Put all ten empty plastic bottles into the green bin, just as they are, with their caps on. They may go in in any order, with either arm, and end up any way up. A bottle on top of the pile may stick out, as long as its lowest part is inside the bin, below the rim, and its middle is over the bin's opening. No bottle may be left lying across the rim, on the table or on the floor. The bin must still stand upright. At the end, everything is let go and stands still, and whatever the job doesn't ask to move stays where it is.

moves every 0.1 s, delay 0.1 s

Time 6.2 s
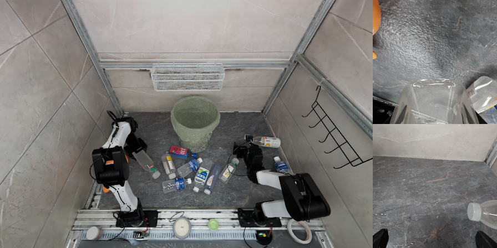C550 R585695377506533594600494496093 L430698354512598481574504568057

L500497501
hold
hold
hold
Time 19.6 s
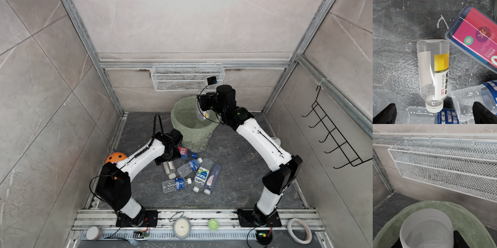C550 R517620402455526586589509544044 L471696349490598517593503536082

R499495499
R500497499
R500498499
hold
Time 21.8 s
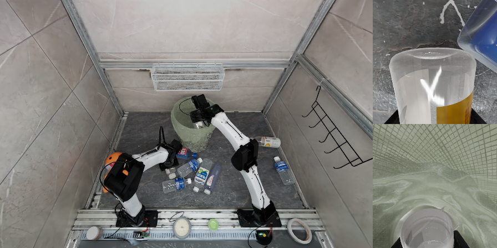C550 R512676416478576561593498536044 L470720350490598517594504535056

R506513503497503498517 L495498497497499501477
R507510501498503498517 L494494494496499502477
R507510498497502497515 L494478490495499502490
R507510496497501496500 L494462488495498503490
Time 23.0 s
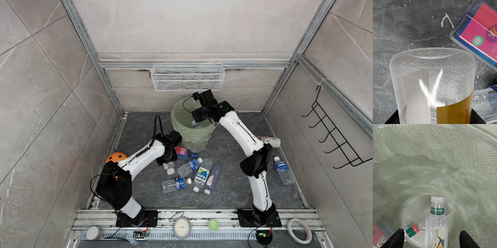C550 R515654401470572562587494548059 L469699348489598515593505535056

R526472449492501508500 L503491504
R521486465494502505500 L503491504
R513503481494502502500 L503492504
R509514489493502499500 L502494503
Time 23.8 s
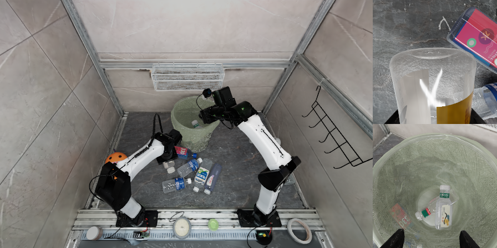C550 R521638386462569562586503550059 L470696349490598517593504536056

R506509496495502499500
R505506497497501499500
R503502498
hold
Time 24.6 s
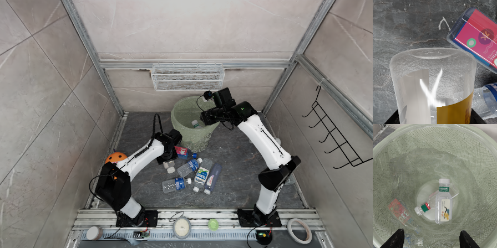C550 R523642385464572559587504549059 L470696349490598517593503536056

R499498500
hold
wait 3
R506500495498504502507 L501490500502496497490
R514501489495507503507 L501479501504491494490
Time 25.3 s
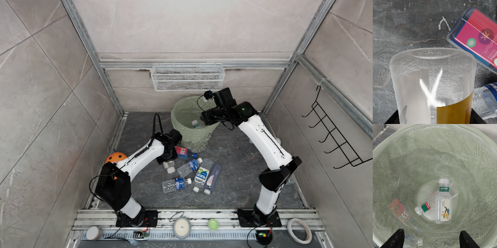C550 R523641385463572559587505548061 L470696349490598517593503536056

R525501474491512506500 L505453507512487487490
R535499462488516508500 L507430512520483481490
R540508453482518509500 L510411518526482474490
R539515451478520510500 L512405521527482471490
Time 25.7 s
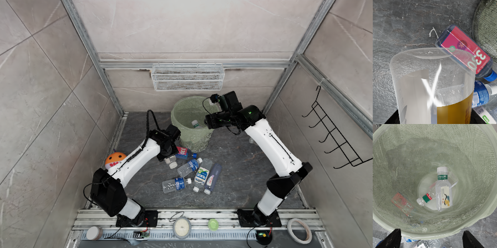C550 R531642376466575557591513538066 L473682352500596530588486546056

R533532455473520509500 L517409525525484469490
R527547458468520508500 L521414530523485468490
R521558464465520506500 L528418540522489467490
R517562468463521505500 L534417547523492467490
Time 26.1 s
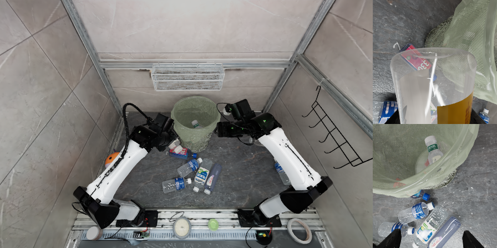C550 R542650363468583545595528515066 L479654358521581554570449549056

R513561471464521504500 L544429559524500473490
R512559471464522503500 L553443567525507481490
R511559472464523501500 L558468573525512491490
R511560474463523500500 L560483575526515499490
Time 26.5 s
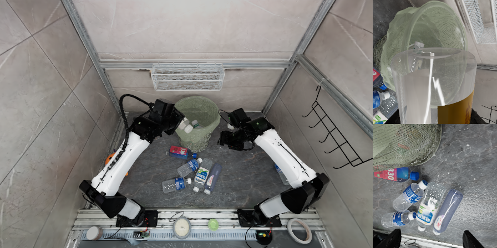C550 R547668355472593522594532485066 L491635374537562569555425538056

R511556476466521498500 L553496569525515505490
R510551478469519497500 L547500562525514508490
R508535484478512496500 L533498543519510506490
R506524489485506496500 L522496528514506503490
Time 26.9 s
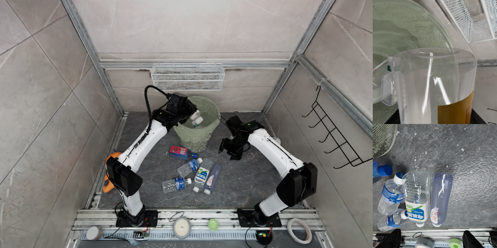C550 R551685349475597499588523458066 L506643395543556571563425521056

R505513492491502497500 L512487516511503500490
R504509492492501497500 L506482510510502499490
R504508492493501497500 L505482509509502498490
R504508492493501497500 L504485509508501499490
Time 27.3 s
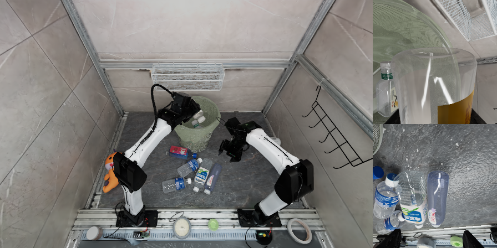C550 R551688348475597495587520454066 L509644398543554572566426516056

R504508493493501497500 L504487508507501499490
R504508493493501497500 L504487508507501499490
R503507494494500498500 L504491507506501499490
R503504495496500498500 L503494506504501499490
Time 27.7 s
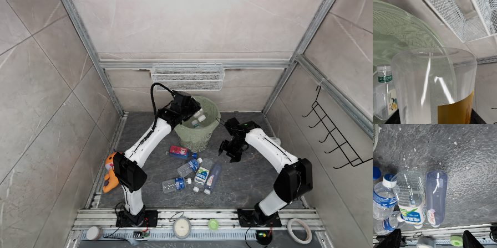C550 R552689348477597493587518453066 L510642399544552573566426513056

R502501496 L502497504
R501500497 L501499502
hold
hold
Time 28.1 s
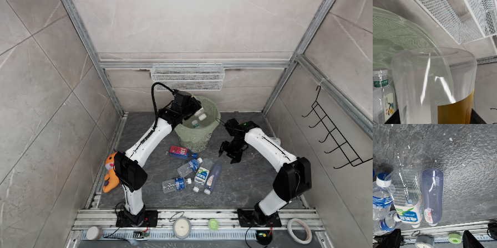C550 R552690347478597490587515453066 L511641400545549575565425510056

hold
hold
R494514506503500501500 L499514499495499504490
R489528512505501502500 L500529499490499508490
R487537514505501502500 L503554502484499513490
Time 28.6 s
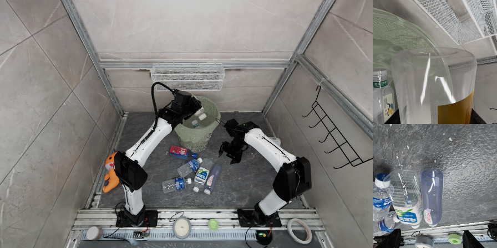C550 R552692347478597490587515452066 L511641401545549574565425510056

R485539515506500503500 L505576503478499518490
R484541515506500503500 L508589504475500520490
R483545513506500503500 L509591504475500521490
R483545511505500503500 L506581502479500518490
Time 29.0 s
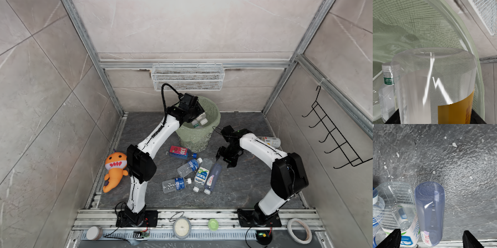C550 R550706347478597490586515452066 L515659405538566565574436521056

R484545509504500502500 L504570500483500516490
R487536508504500502500 L501555498487500513490
R489528507503499502500 L501543500490500510490
R492516506503499502500 L499530499493499508490
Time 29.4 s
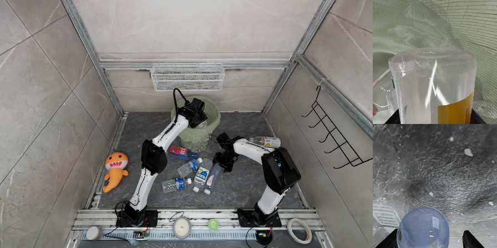C550 R548720346478597489587514452066 L519680408531579553581449528056

R494508504 L498521498495499506490
R496503502502499501460 L496514495496499505517
R497501500501499500460 L496509495497499504517
R497500499500499500474 L494507494497500505514
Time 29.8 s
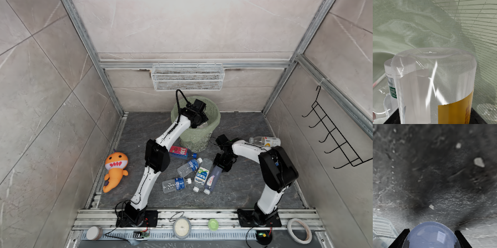C550 R547723347478597490587515452044 L521684409530580552582451529064

R498499498499499500481 L493507493498501507500
R501494496498499499481 L489503488499506512500
R504489494497498499481 L485499484501511517500
R507473493497498499490 L479478477507519524500
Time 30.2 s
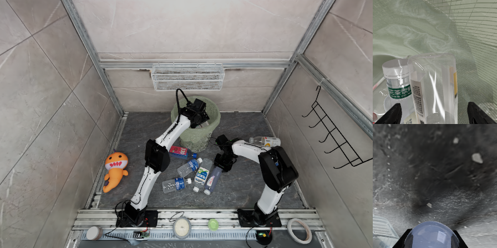C550 R548723346479597488587513452041 L520683409529580552585453525071

R509457494498498499490 L475456471512526528500
R509441499 L472434464517529527500
R510434501502498502490 L471420461519530524500
R507443506504499502490 L469422457516524516500
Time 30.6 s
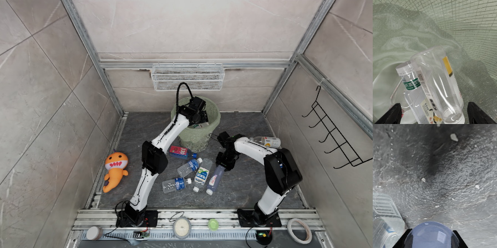C550 R550712345480597485587511452041 L516671404526579556595470498071

R504455507505499502490 L469431456512519510500
R501473504503499502490 L464453451502507499500
R501483502503499501490 L461466448494499490500
R500488501502499501490 L464481456492495490500
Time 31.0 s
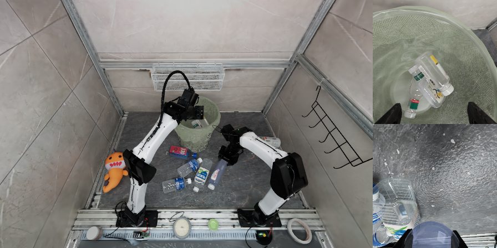C550 R551701347479597488587513452041 L509647392534570563594476477071

R499489503503498502490 L469486469494494493500
R499489504504498502490 L481497481494496497500
R498489505504498502490 L489508488494497499500
R498490505504499502490 L492513491493498501500
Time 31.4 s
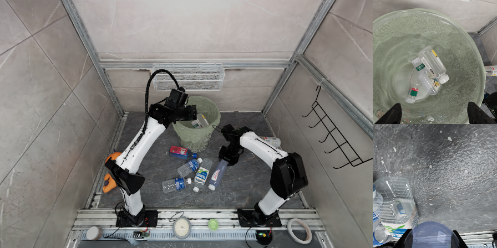C550 R551701346479597487587512452041 L501639385537567564593468480071

R499492504503499501490 L492512491494498501500
R500496502 L492507492495498500500
R500500500 L492507492495498500500
L493505492496498501500
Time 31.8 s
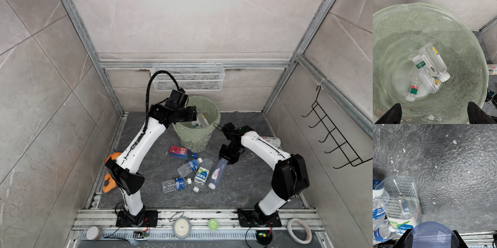C550 R551698347478597490587515454041 L501641384536569562593468482071

L494502493497499501500
L496499495
L498499497
hold
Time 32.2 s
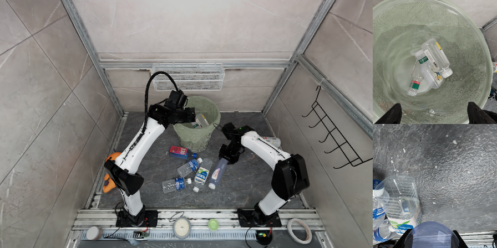C550 R551698347478597490587515454041 L499642382535571560593468484071

hold
hold
hold
R496488504502505505490 L496499497504504507520
R493476507503510510490 L491497492508508514520
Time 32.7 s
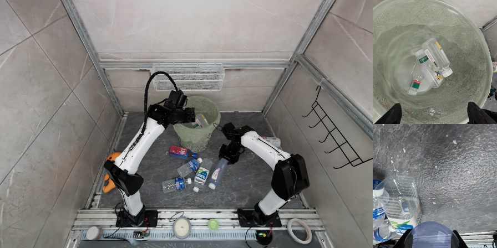C550 R551698347478597490587515454041 L499642382535572560593468484075

R488449517510514518490 L484497476512516523511
R484426527516517525490 L478496464514522530500
R482409533521517529490 L476504449511527529500
R482403533523515531490 L478512442507530527500
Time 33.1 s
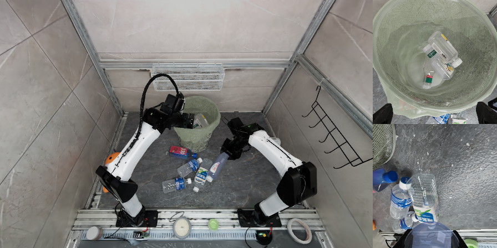C550 R549684352463593505577534446041 L494642374531572562594487468091

R481405535523511530490 L479529442500528523500
R479407537524509529490 L482539446494526520500
R475408544527504526490 L487549452490524517500
R473407547531501524490 L491554454487523515500
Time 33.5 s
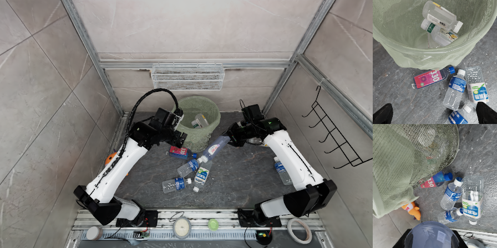C550 R546655362442575532557565450041 L485648356530578554584506446091

R471407556541497516490 L494555456487524514500
R469412565548496509490 L496554456488525512500
R465424570555495499490 L498553458490528512500
R462431571561494491490 L499553458491530511500
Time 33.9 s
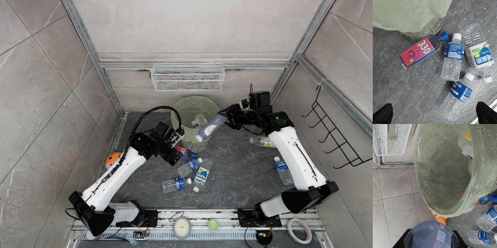C550 R538630377433550555547586480041 L481666342527589537570508429091

R463442564562496483490 L501553460491534511500
R467448559562498478490 L502553460492536511500
R473459548555500477490 L503549464493534510500
R477466540549502478490 L503545467493532508500
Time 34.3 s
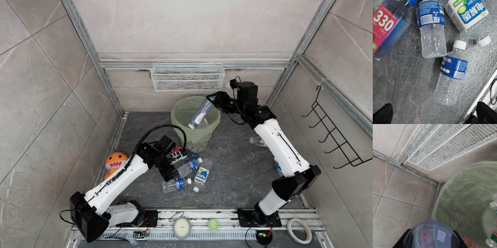C550 R526618394433529568560575527041 L478684329523596518545506411091

R484476527534502485490 L501531477495522506500
R488483518522501492490 L500520485496513504500
R493484511514500497490 L502510492497508502500
R496483509510500500490 L502506496498505501500
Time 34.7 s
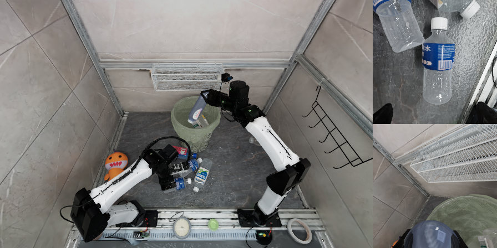C550 R521616400436522574571554545041 L477693322518598508527503404091

R496484508509500502490 L503505497498504500500
R496486508507500502490 L503505496498503500500
R496489508506501502490 L503505496498503500500
R496489508506501502490 L502504496498503500500
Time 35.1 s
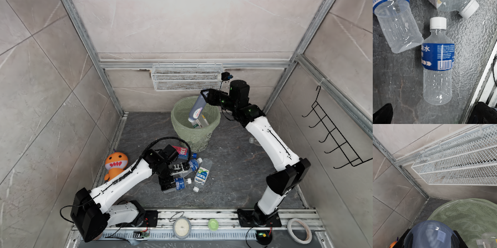C550 R521614400436520574571552547041 L477693321518598508526503403091

R496490507505501502490 L502503497498503500500
R497492504504500502490 L502503498
R498493501503500502490 L501503498
R499495500 L501502499
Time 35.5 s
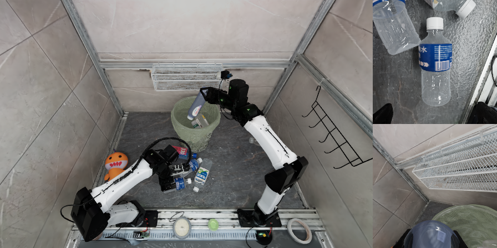C550 R520613402437516576571551548041 L478694321519598506524502403091

hold
hold
R500502499
R500502499
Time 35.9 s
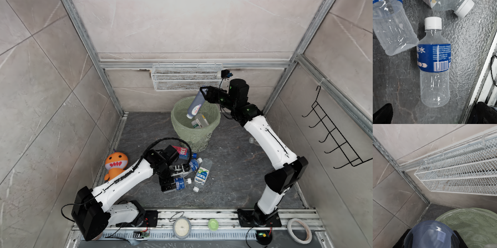C550 R520611402436514576570551549041 L478695321518598506523501403091

R500502499
R500502499
R501502500
R500502499
R500502500
R500502500
R499519502494502495490 L507510506502499498500
R498535505489503491490 L514520512504499496500
R492561510482505485490 L516535512504499496500
R487581514477505480490 L516543511504499497500
R484593516476505476490 L513545509504499497500
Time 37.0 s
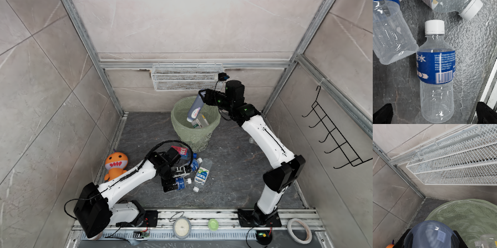C550 R518620403440526576575551542041 L480703322519598506522502402091

R485598515476505475490 L511544508504499497500
R487594514479504475490 L507535507503498498500
R488587513482504476490 L505527506502498499500
R489576512486503479490 L504515506
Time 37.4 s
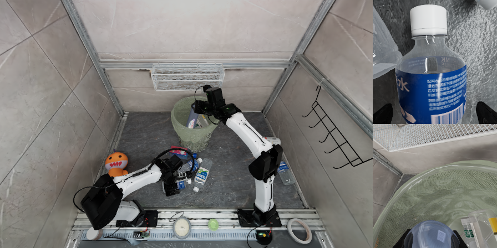C550 R510649409452555568587541529041 L481717321518598505521501402091

R490568511488502481490 L502509503502498499500
R493555508491501485490 L500504501501499500460
R495544508493501488490 L498502500500499501460
R498531504496500492490 L496501498499499502465
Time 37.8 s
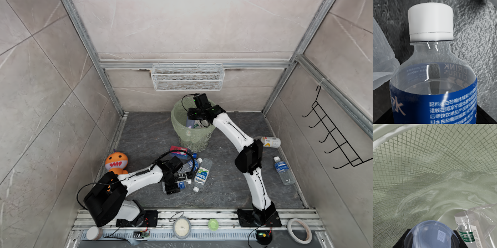C550 R505670413463569562593530523041 L482720321519598506521501402067

R498519504498500495490 L495500497498499502476
R499510501499499497517 L492496494497499503477
R499507501499499498517 L489491492496499505477
R501507499499498497513 L486476489495499505490
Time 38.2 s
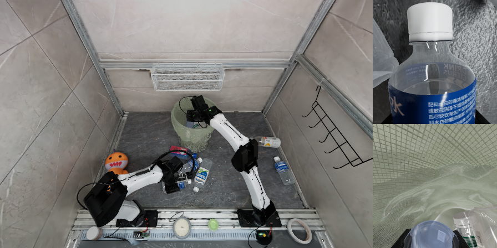C550 R504674414465571561594527522050 L482720321519598505521501402061

R502507498499497496500 L484461489495499505490
R506503491499494492500 L487446493498499503490
R510497484499492489500 L489439494499500502490
R519477469501487486500 L492447499501499500490
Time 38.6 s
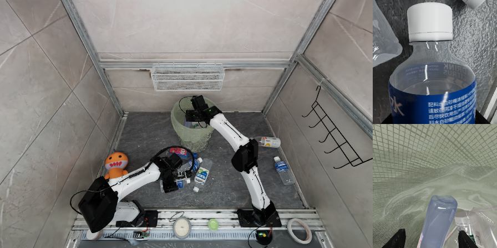C550 R504674414465572560594525524057 L480709320517599503521500402061

R526455457504484484500 L495457503502499499490
R532432446506484487500 L494476501
R534419442508484491500 L494487500
R539431439503491497500 L494493498
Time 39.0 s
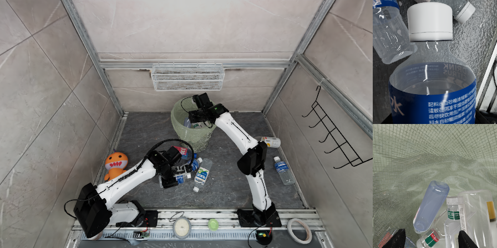C550 R510661404466573559592513537057 L481697321519598506521501402061

R541450438496497501500 L496494500
R534473452494500502500 L497493501
R524485468495501501500 L497493502
R514499483495501500500 L498493502
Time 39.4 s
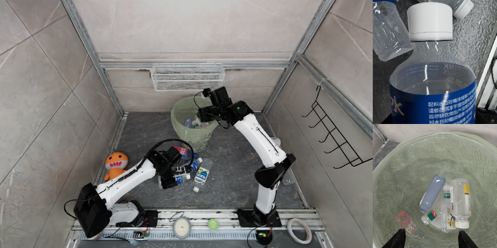C550 R520640387462569562590513541057 L480697320518598504521500402061

R508506492495501499500 L499495501
R507509494495500499500 L499497500
R506507495496500499500
R506506495496500499500
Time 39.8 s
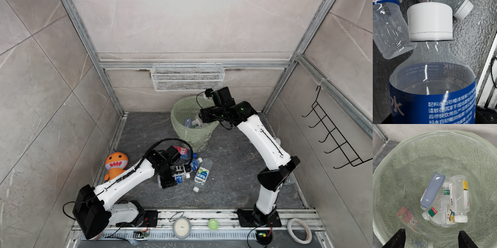C550 R521639385462570561590513541057 L479696320518598505522501402061

R506504495497500500500
R505503495
R503501496
R501497497
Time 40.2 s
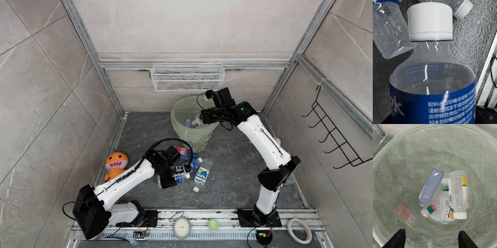C550 R522641385463572559591513540057 L479696320518598505522501402061

R501496498
R501497499
R500498500
hold
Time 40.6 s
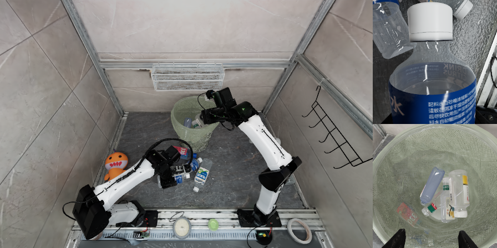C550 R523640384463571559590514540057 L479696320518598505522501402061

hold
hold
R507503493498506498533 L503490508503493497490
R514505486496513496533 L506480515505487494490
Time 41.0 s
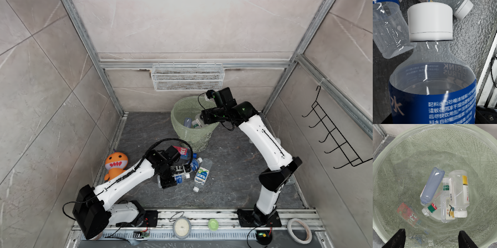C550 R523640384463571559591515540065 L479696320518598505522501402061

R519506469495519495517 L512458527510478486490
R522505456495523495500 L516442536513471481490
R518511446494523497500 L519430542514467476490
R517515447493524500500 L522426546513466473490
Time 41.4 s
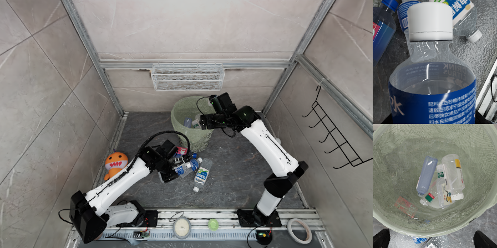C550 R526642374473576559596514526089 L482682328528594520541507409061

R511528453490523502500 L522426548511467471490
R504537459488522503500 L522426549510468469490
R497546464486520504500 L522426552509469467490
R492550466485519505500 L522426554509470465490
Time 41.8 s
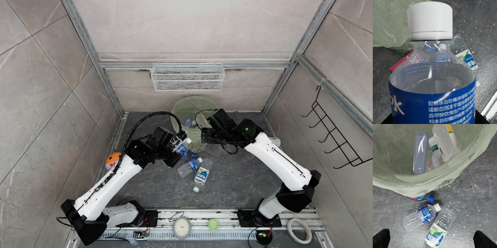C550 R528650357481582555598518507089 L488658341543579544568503427061

R491551468485519505500 L522426559508470464490
R489550470486519506500 L521425562509471463490
R487549471486519506500 L522434570509472465490
R487550471486520507500 L522443576508473468490
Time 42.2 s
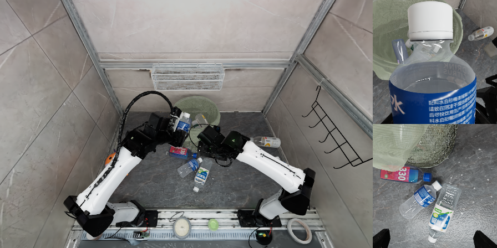C550 R526668345487590542597520487089 L493637357550560563584484449061

R487551471487520506500 L525467583506475476490
R488553470487520505500 L526485586505477483490
R490549472488517503500 L524506578505482492490
R492546475490515501500 L521516569505485498490
